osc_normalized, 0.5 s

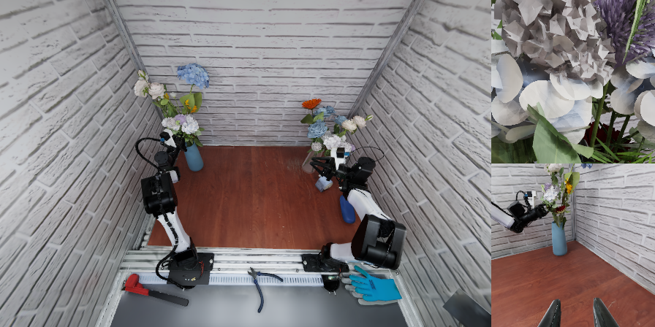R 353 -243 310, 46 89 0, 89 -46 -2, 22. L 534 391 316, 87 -31 38, -33 -94 1, 5. Camera -131 64 894, 63 0 -78, 1 -100 1

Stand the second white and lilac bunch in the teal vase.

[0.000, 0.000, 0.000, 0.000, 0.000, 0.000, 0.52, 0.006, 0.016, -0.177, 0.008, 0.020, -0.015, 1.00]
